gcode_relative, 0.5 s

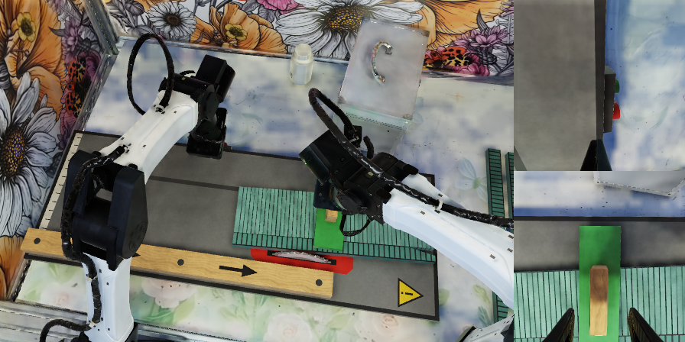R 297 -93 145, 41 -2 -91, -10 -99 -2, 47. L 429 161 83, 19 -4 -98, 97 -12 20, 0. Camera -37 37 896, 45 3 -89, 3 -100 -2

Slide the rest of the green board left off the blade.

T1 G91 G1 X-0.1 Y0.0 Z-4.3 A0.0 B0.2 C-0.1 S47.6
T2 G91 G1 X-0.3 Y-1.1 Z-0.3
